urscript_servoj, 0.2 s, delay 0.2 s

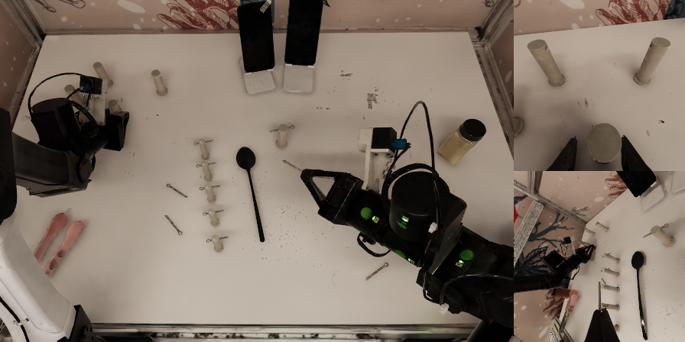R joints 44 65 24 23 -2 57, 254 -47 186, 65 69 -31, 21 -56 -80, 3. L joints 12 119 46 42 19 11, 479 347 28, 86 -15 -50, -18 -98 -1, 40. Camera 9 30 700, 44 1 -90, 1 -100 -1
servoj([0.7670, 1.1266, 0.4240, 0.3968, -0.0333, 0.9906]) # right
rq_move(247) # right
servoj([0.2043, 2.0807, 0.8077, 0.7373, 0.3281, 0.1934]) # left
rq_move(145) # left

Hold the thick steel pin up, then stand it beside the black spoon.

servoj([0.7677, 1.1259, 0.4293, 0.4010, -0.0326, 0.9911]) # right
rq_move(255) # right
servoj([0.2026, 2.0850, 0.8088, 0.7200, 0.3371, 0.1948]) # left
rq_move(142) # left
